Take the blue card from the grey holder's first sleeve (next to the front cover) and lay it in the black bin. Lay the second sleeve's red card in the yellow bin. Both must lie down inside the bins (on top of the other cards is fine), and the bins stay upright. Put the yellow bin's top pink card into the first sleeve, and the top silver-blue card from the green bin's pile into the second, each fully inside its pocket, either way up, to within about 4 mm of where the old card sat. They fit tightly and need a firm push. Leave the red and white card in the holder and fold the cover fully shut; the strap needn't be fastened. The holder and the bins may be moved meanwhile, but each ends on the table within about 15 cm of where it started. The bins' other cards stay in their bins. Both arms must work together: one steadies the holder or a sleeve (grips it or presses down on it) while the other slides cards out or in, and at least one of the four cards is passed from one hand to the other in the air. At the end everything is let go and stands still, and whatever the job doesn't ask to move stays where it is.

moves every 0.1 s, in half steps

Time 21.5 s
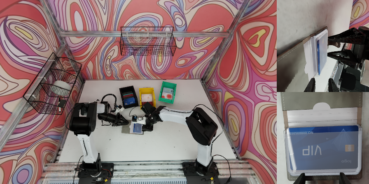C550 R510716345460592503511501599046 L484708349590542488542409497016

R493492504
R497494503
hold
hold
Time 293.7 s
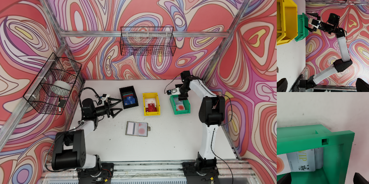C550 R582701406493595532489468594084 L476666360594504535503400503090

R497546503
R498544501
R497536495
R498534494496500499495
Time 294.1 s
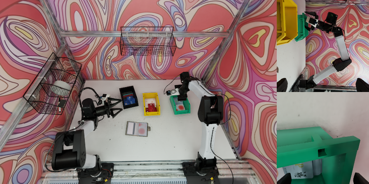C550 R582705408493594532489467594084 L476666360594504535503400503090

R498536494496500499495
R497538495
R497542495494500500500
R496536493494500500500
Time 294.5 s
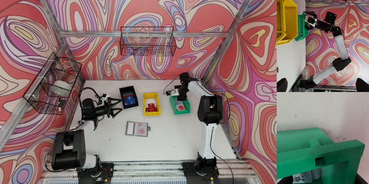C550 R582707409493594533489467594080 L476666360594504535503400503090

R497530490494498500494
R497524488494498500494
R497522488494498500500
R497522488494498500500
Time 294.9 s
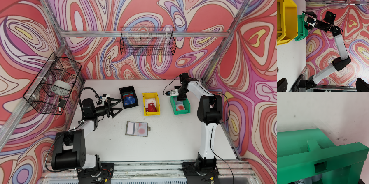C550 R582708409494594533489467594074 L476666360594504535503400503090

R497522488494498500500
R497520488
R497516490496498499494
R498508494498498501494
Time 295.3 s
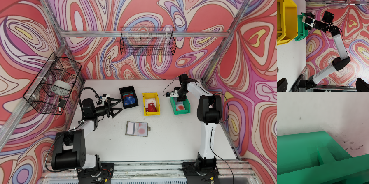C550 R581711408494595530489470595070 L476666360594504535503400503090

hold
hold
hold
hold
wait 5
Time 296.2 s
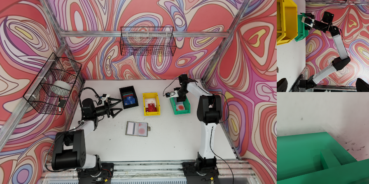C550 R581711408493595530488470595069 L476666360594504535503400503090

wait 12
R499502502
R499508504
R499508504
R499508504
R501508502
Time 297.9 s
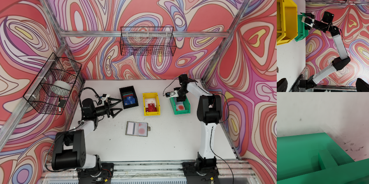C550 R581711408493595531488469594069 L476666360594504535503400503090

R501508502
R500508500
R500508500
R500508500
R500508500
R500508500
R500508500
R500508500
R500506500
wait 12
R500502500500502500493
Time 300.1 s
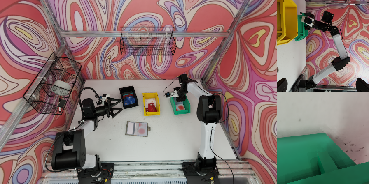C550 R581712408493595530488469594067 L476666360594504535503400503090

R500502500500500500493
hold
hold
hold
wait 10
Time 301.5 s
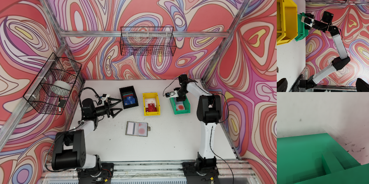C550 R581712408493595530488469594062 L476666360594504535503400503090

hold
hold
hold
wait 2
R501500498498500501493
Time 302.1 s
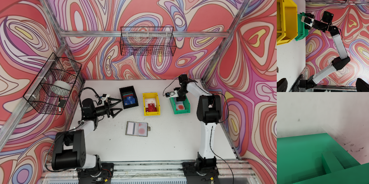C550 R581712409493595531488469594062 L476666360594504535503400503090

R501502498498500501493
R501502496
R498502492
R498502492
R500502492
R500502492496500499495
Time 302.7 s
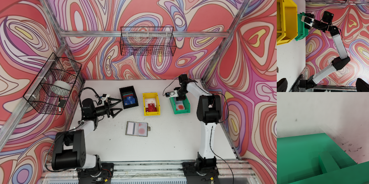C550 R581712409493595532488468594055 L476666360594504535503400503090

R500502492496500499495
R502504491
R501504489
R501504489
R501504489
R501504489
R501504489
R501504489
R501504489
R501504489
R501504489
R501504489
R501504489
R501504489
R501504489
R501504489
R501504489
R501504489
R501504489
R501504489
R501498489
R501492489
R501486489
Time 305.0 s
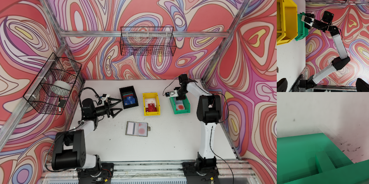C550 R581712410493594532488467594052 L476666360594504535503400503090

R503480489
R501482489
R501482489
R501482489
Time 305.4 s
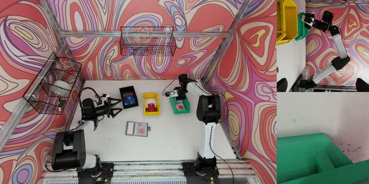C550 R581712410493595532488468594052 L476666360594504535503400503090

R501482489
R501482489
R502482491
R501484496
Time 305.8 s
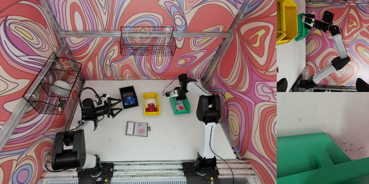C550 R581711408493595529488470595052 L476666360594504535503400503090

R502486499
R501488502
R501490504
R501490504
R501490504
R501490504
R501490504
R501490504
R501490504
R501490504
R501490504
R501492504
R501492504
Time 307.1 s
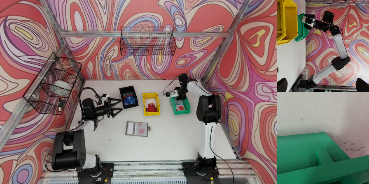C550 R581711408493596528488471595052 L476666360594504535503400503090

R501492504
R501494502
R499496502
hold
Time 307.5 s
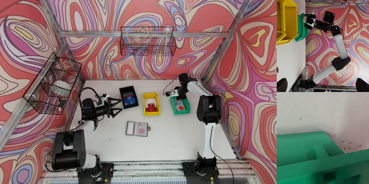C550 R581709408493595529488470595052 L476666360594504535503400503090

hold
hold
R501502502502500499536
R501502502502500499536
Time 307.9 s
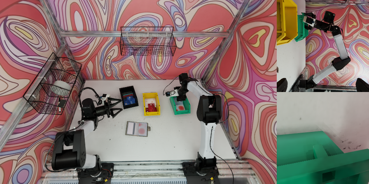C550 R581709408493595530488470595078 L476666360594504535503400503090

R501502502500500500519
hold
R501504498
R501504496
R501504498
R499504496
R501478487
R503452481
R506428469498500501496
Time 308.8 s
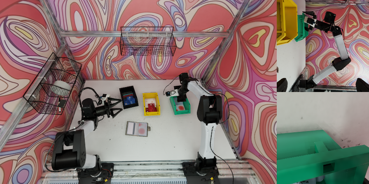C550 R581708408493595529488470595087 L476666360594504535503400503090

R508412467499500502500
R514432459493496512462
R517462454487494520464
R520492451480492526481
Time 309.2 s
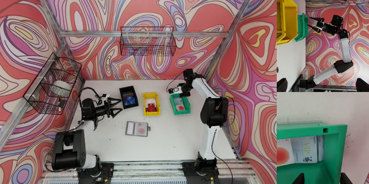C550 R584695403489595529488469594048 L476666360594504535503400503090

R513506462481494522500
R502512475485492521481
R495516487488492518481
R495520495488492518490
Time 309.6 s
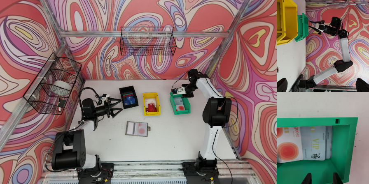C550 R586695400482595525488473595030 L476666360594504535503400503090

R499530496488494518500
R503542495484496517500
R502550491482496517500
R498548494482496517500
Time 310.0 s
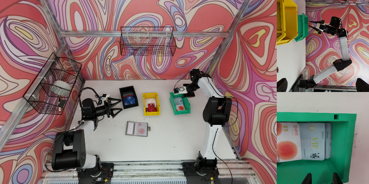C550 R588696401477595523488474596029 L476666360594504535503400503090

R496540493485496514500
R494532491488498511500
R491528490488498509500
R491528490488498509500
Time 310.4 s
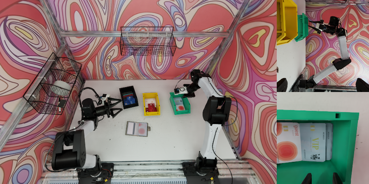C550 R588697401475595521487475596029 L476666360594504535503400503090

R491528490490498509500
R492528492490500509500
R496526493489500507500
R498522492491500504500
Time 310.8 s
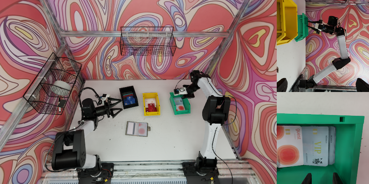C550 R587700401473594518488478597029 L476666360594504535503400503090

R499512496
hold
R499494502
R501494502
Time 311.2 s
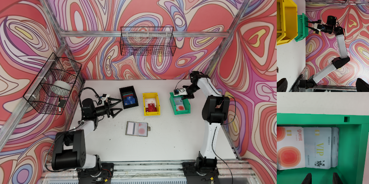C550 R587701400472594516488480597029 L476666360594504535503400503090

R501496502
hold
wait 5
R487510497500504484512
R476522496498506469512
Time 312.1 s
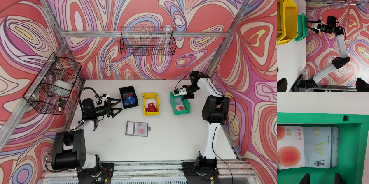C550 R587701400474595516488480597037 L476666360594504535503400503090

R480524495498508468507
R480530495496506470500
R496530499498510476500
R506534500498510478500
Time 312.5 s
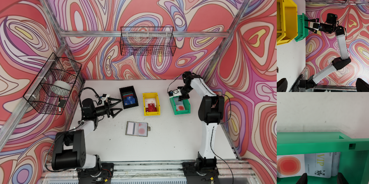C550 R581703400485598516486482597041 L476666360594504535503400503090

R510536499497510482500
R510538499496508485500
R504540499495504487500
R499544498495504487500
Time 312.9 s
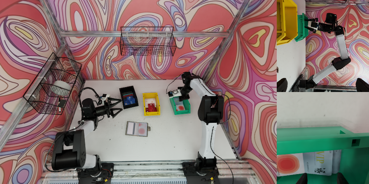C550 R583705401490598516488483598041 L476666360594504535503400503090

R498546499493504489500
R498542501495504489500
R499538498496502491500
R500530500497502490500
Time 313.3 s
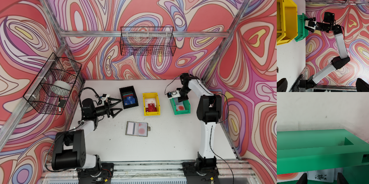C550 R582708401492599515488484598041 L476666360594504535503400503090

R501524498498502492500
R501524496496502493500
R501524496496502493500
R501524496496502493500
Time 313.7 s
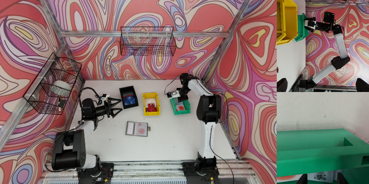C550 R583709401493599515488484598041 L476666360594504535503400503090

R498522494497502495500
R500518494
R501510498
hold
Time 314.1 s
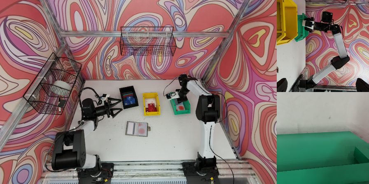C550 R582712400495599513488486598041 L476666360594504535503400503090

hold
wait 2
R499500504
R500504508
R500508508
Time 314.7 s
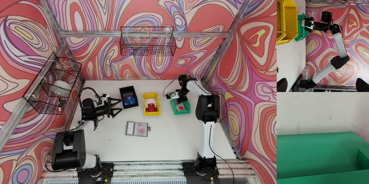C550 R582713400495599512488487598041 L476666360594504535503400503090

R498510509
R498502509
R498502509
R500502506
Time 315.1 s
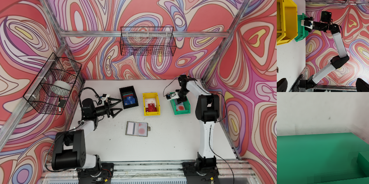C550 R582713401495599513488487598041 L476666360594504535503400503090

R499502504
R499502504
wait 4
R500502500500500500506
R501504496500500500506
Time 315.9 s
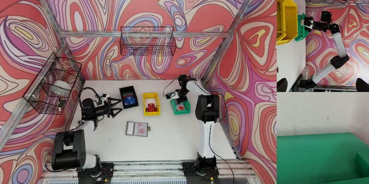C550 R582713401495599514488486598045 L476666360594504535503400503090

R500504492500500500507
R501504489
R500506485500500500506
R502506483498500501505
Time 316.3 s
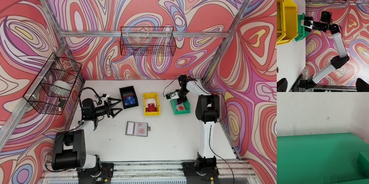C550 R582714401495599514488485598052 L476666360594504535503400503090

R502506483498500501507
R502504483
R501500481498500501506
R501500481498500501505
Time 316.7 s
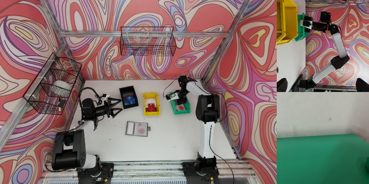C550 R582715401495599514488485598059 L476666360594504535503400503090

R502500483
R502502485
R500500485
R502502485
R502500485
R500500485
R500500485
R500500485
R502502485
R502502485
R500500485
R502500485
R501500489498500501496
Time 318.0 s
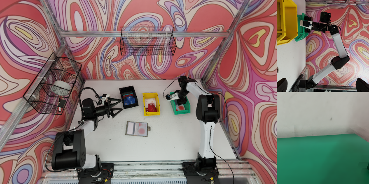C550 R582715401495599515488485598061 L476666360594504535503400503090

R500500492
R501500496498500501495
R499500498498500501495
R499500498496500501495
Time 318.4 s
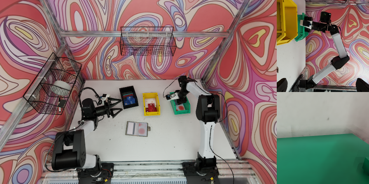C550 R582715401495599516488484598054 L476666360594504535503400503090

R500498500496500501495
R500500500496500501495
R499500498496500501495
R499500496496500501495
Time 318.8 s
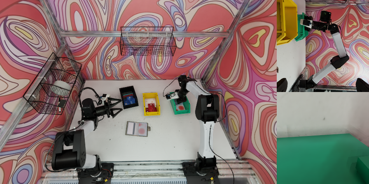C550 R582714403495599516488484598047 L476666360594504535503400503091

R501500496496500501495
R500500494496500501495
R500500492496500501495
R500502492496500501495
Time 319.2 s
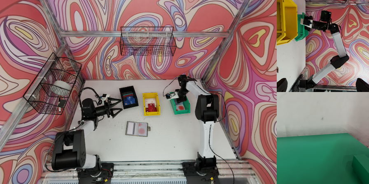C550 R582714403495599516488484598042 L476666360594504535503400503091

R500502492
R500504492
R500504492
R500504494
R500504492
R500504494
R500504492
R500504492
R498504492
R498504492
R498504494
R498504494
R499504496
R499502496
R499502496
R499502496
R499502496
R499502496
R499502496
R497502497
R498498499500498500500
R498494501502498499500
R499492502506500500495
R499488504508500500495
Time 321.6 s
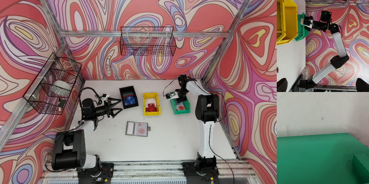C550 R582714403495599516489483598039 L476666360594504535503400503091

R500486506511500501495
R500484508511500501495
R499484511511500501495
R499482513511500501495
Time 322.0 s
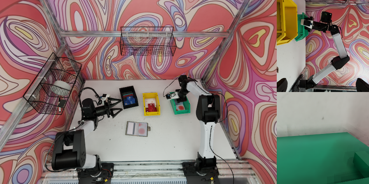C550 R582713402495598518489481598035 L476666360594504535503400503091

R499484511509500502500
R499484511509500502500
R498486509508500500500
R499484511508500500500
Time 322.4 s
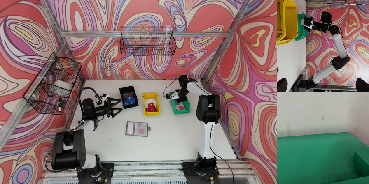C550 R582713402495598519489481597034 L476666360594504535503400503091

R499484511508500500500
R499484511506500500500
R499484511506500500500
R499484511506500500500
R499484511508500500500
R499484511508500500500
R499480513509500502500
R500476515511500501500
R498474515513500501495
R498472517515500502509
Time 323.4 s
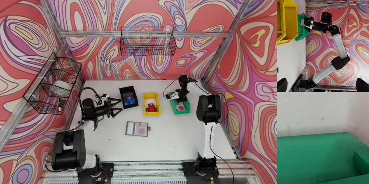C550 R582713402495598520489480597032 L476666360594504535503400503091

R499470519515500502495
R499470521515500500495
R497470521515498500495
R497470521515500500495
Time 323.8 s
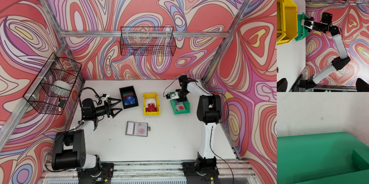C550 R582713402494598521489479597028 L476666360594504535503400503091

R499472521515500500495
R499472521515500500495
R499474521515500500500
R499476521515500500500
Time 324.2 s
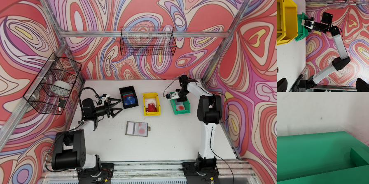C550 R582712402494598521489478597025 L476666360594504535503400503091

R499476521513500501500
R499476521513500501500
R499476521513500501500
R499476521513500501500
R499476521513500501500
R499476521513500501500
R499472521513500501500
R499468521513500501500
R499464521513500501500
R499458519513500501500
R497458519513500501500
R499460519513500501500
R499460521513500501500
R499460521513500501500
R499460519513500501500
R499460519513500501500
R499460519513500501500
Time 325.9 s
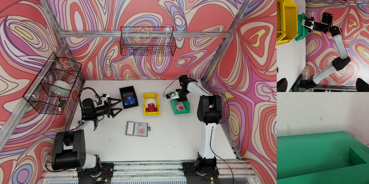C550 R582712403494597522489478597024 L476666360594504535503400503091

R501462518513500501500
R501464518512500499500
R502468516510500499500
R502474514510500497500
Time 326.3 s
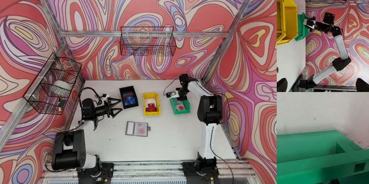C550 R581709404493597525489474596023 L476666360594504535503400503091

R500500500500500500500
R500500500500500500500
R500506500
R500506500
R500506500498500501494
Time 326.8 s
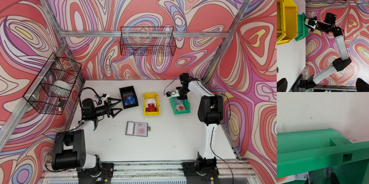C550 R581707405493596526489473596023 L476666360594504535503400503091

R502506499498500501494
R500506500
R499508498
R499508496
R499508496
R499508496498500499494
